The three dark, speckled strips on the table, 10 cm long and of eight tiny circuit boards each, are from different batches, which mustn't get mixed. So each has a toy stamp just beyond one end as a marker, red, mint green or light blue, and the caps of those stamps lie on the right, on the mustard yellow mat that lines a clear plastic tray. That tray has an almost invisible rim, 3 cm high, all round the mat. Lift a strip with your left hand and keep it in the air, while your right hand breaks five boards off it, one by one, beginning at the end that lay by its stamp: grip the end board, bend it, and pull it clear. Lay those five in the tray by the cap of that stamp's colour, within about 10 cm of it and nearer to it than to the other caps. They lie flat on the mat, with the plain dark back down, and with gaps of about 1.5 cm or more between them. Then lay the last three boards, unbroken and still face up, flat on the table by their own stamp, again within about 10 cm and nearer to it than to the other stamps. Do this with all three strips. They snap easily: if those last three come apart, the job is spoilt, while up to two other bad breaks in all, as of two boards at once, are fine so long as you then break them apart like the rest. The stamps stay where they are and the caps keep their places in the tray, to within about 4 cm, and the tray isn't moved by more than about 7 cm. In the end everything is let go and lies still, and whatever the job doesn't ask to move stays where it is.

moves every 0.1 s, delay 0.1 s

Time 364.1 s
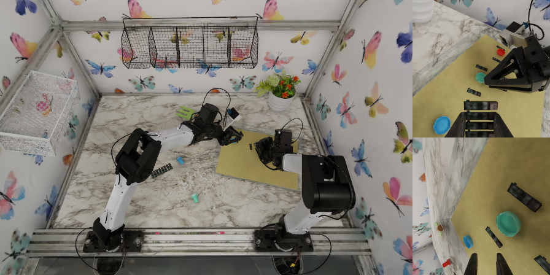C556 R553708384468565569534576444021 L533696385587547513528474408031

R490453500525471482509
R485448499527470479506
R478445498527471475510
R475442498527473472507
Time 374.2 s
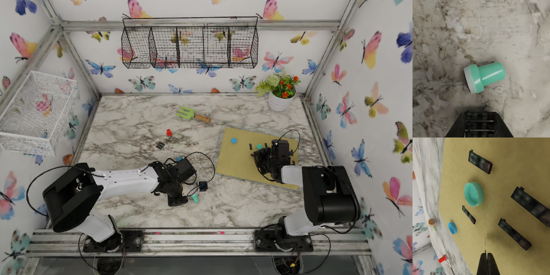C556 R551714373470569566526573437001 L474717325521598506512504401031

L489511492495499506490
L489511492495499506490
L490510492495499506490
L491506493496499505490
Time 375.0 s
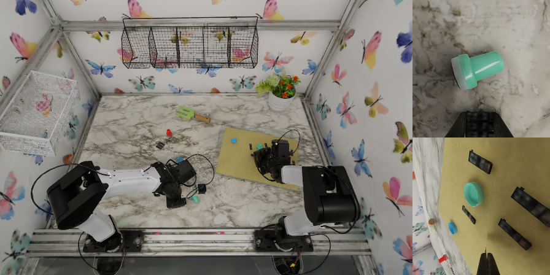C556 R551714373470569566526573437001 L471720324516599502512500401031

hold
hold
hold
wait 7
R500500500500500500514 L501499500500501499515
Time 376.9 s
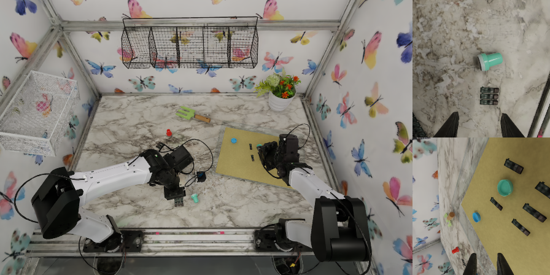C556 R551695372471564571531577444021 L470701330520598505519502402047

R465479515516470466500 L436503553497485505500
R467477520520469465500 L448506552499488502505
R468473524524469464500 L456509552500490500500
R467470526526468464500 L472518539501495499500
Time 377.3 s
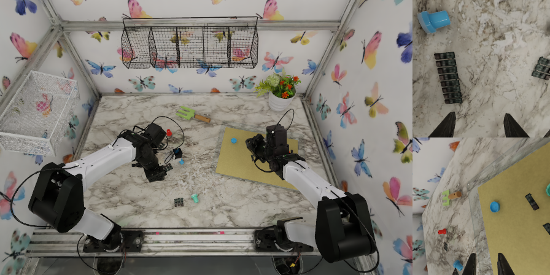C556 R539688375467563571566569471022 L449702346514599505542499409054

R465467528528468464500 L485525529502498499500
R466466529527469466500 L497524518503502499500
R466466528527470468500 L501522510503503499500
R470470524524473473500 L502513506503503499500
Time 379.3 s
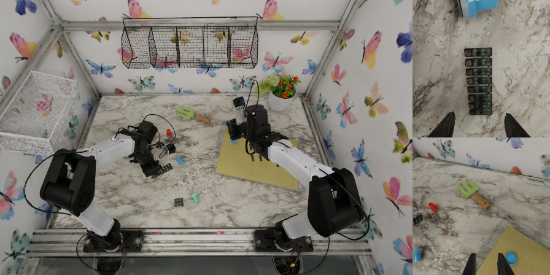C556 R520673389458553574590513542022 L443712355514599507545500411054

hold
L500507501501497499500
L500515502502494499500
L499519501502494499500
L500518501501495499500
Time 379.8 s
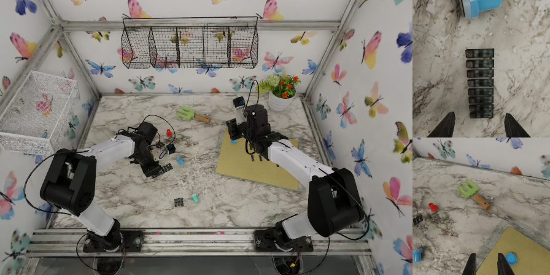C556 R520673389458553574590512542022 L443714355514599508546501411054

L500512503501497499500
L501508505
L501506503
L500506500
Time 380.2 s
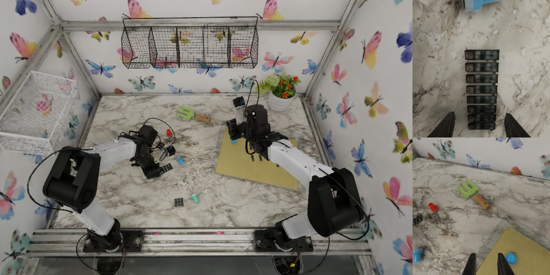C556 R520673389458553574590512542022 L443718356515598509548501412054

L500504499
L500503498
L500502499
L500502499
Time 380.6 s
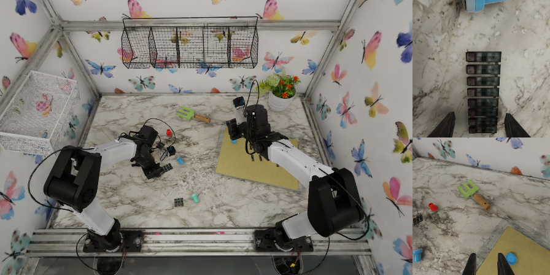C556 R520673389458553574590512542022 L443718356515598509548501412054

L500502498
L500502498
L500502498
hold
hold
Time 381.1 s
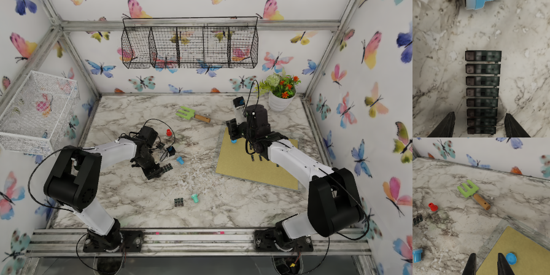C556 R520673389458553574590512542022 L443719356515598509549501413054

hold
L500502499
L499504498499500501500
L499505498
L499504499498500501500
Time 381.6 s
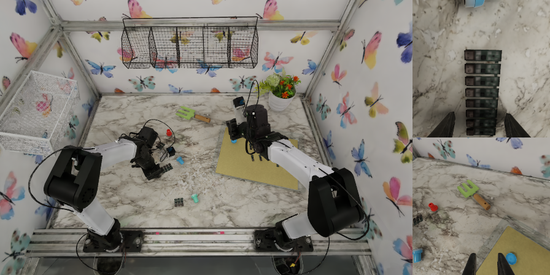C556 R520673389458553574590512542022 L443720355515599509549500413054

L500503499
L500503499
hold
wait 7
L500502500499501501466
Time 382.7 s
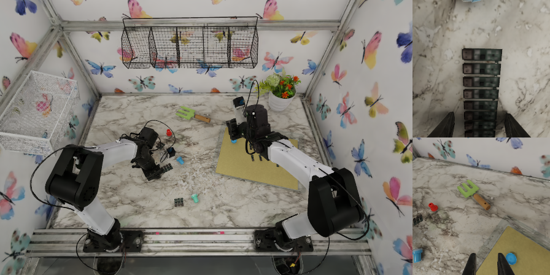C556 R520673389458553574590512542022 L443720355514599508550500413054

L500502500499501501466
L500502498499501501482
L499499497499501501490
L499499497498500501490
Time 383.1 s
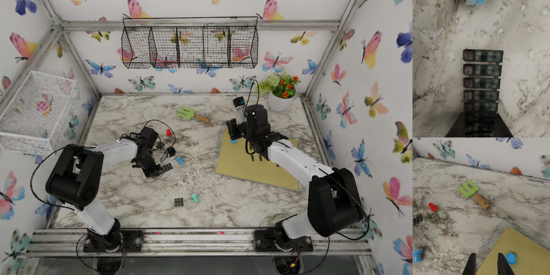C556 R520673389458553574590512542022 L443721356515599508550500413031

L499499497498500501490
L499486498499501499490
L499474498499501498490
L502449500500501494490
L504424505503502490490
L520413516506503482490
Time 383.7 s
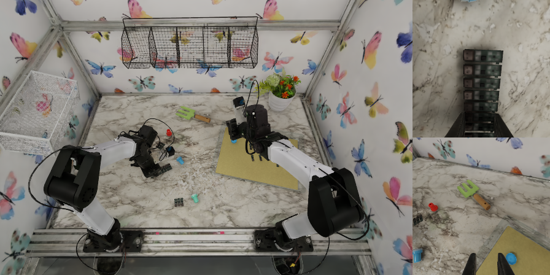C556 R520673389458553574590512542022 L443715355516598505550496414031

L533415520506505477490
L552441524503506472490
L564461529502507469490
L573479536501506467490
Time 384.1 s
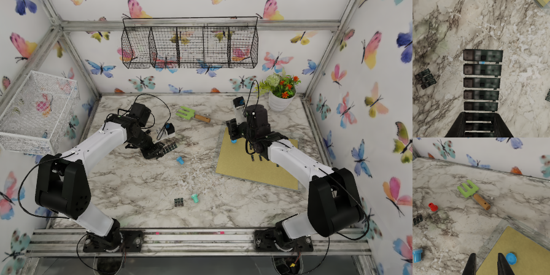C556 R520673389458553574590512542022 L453692365539591514547493412031

L579483543504506466490
L583476551508505464490
L585469556511504462490
L581468556512503463490
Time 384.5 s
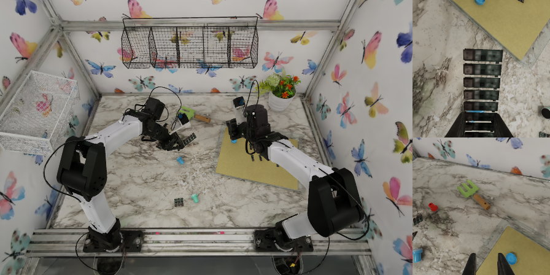C556 R520673389458553574590512542022 L475693375563577509540477411031

L576471553512503465490
L560482543510503472490
L548490535510503479490
L532492525509502485490
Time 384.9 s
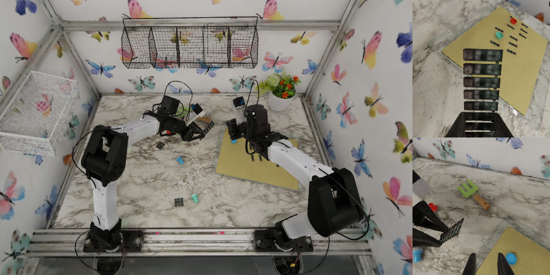C556 R520673389458553574590512542022 L495695388582557511532470410031

L523490518509501490490
L516483514509501492490
L512480511508502494490
R497502504498502503508 L509481509507502495490
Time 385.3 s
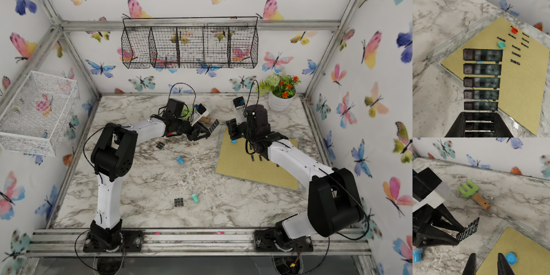C556 R520673389458553574590512542022 L500698392585551512530470410031

R493504508496504507508 L508483507507502496490
R484501515495508513521 L507485506506501496490
R475497520494511519517 L507485506506501497490
R474499520492513522522 L506487505505501497490
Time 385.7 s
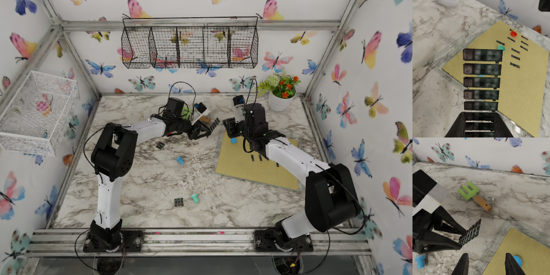C556 R518674391458553574590520538042 L501696393586549512530471409031

R478501519491515523514 L505490504504501498490
R485509521492513518512 L503495502
R486514523494510514505
R499516515494507509500
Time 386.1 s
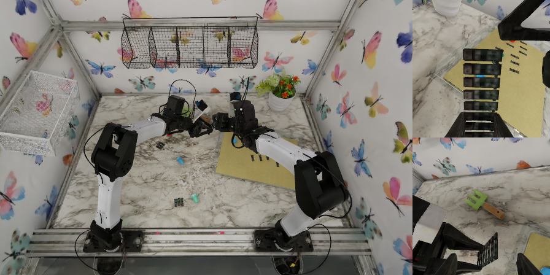C556 R511676398457551574589539525063 L503694394588546514528474408031

R510516506493505505500
R512509500496503503500
R509507499497502502500
R505507497
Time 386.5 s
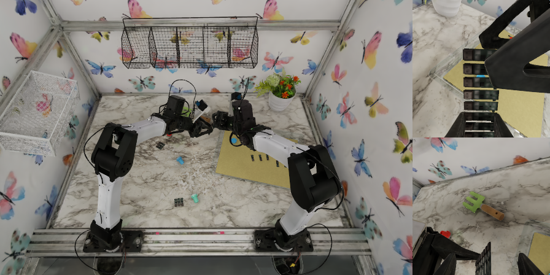C556 R512679401458552575588544519064 L503693394588546514528474408031

R502507495
R502507495
R502507495
R502507496
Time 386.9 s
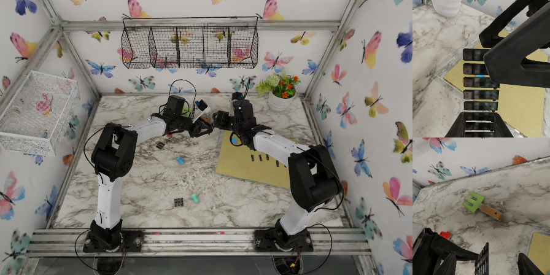C556 R512679401458552574587545518064 L503693394588546514528474408031

R502505497
R502500499
hold
R501498500
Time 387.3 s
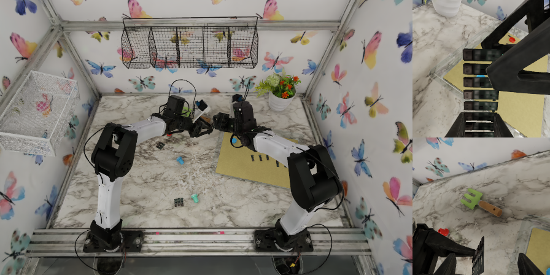C556 R512681400458553573587546517064 L503693394588546514528474408031

R500498500
R500498500
R500497500
R500497500
R500498500
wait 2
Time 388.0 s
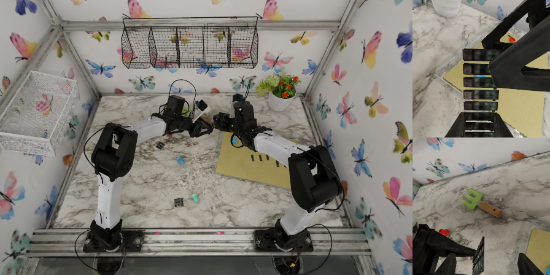C556 R513680400458553573587546518064 L503693394588546514528474408031

hold
hold
R500496500500500500468
R501492500500500501468
R501492500500500501473
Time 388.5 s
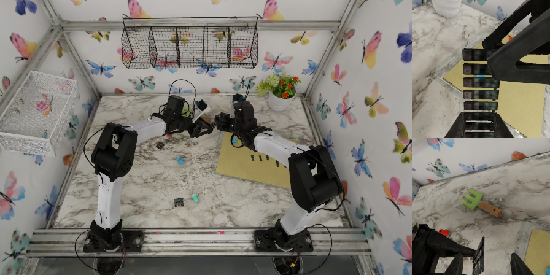C556 R513680400457553574587546518041 L503693394588546514528474408031

R501494500500500501490
R500496500499500500495
hold
hold
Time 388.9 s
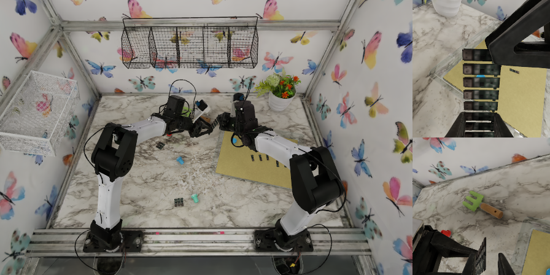C556 R513679400457552574587546518023 L503693394588546514528474408031

R500498501
R499497501
R499496502
R499495502
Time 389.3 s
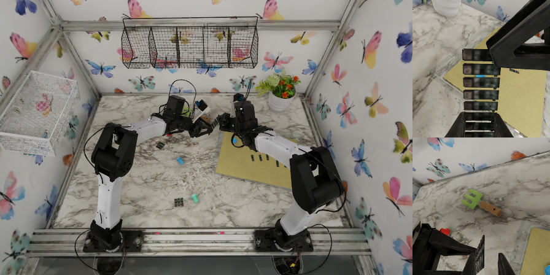C556 R513680399457553573587546517023 L503694394588546513528474408031

R499497502
hold
hold
hold
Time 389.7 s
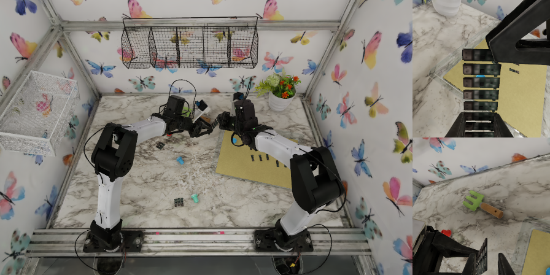C556 R513678400457553574587546518023 L503694394588546513528474408031

hold
R500501500495506509486
R500501500490511517486
R500501500491510515485
R500501500494507510492
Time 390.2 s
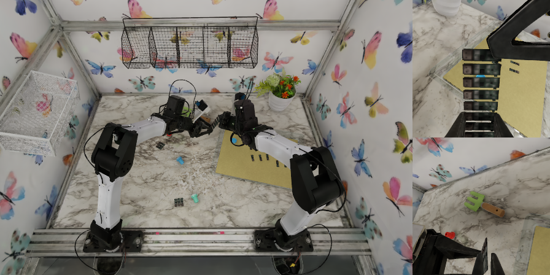C556 R513678400457553573584554510005 L503694394588546513528474408031

R500501500497504505500
R500501500499502503500
hold
R500501500494507510500
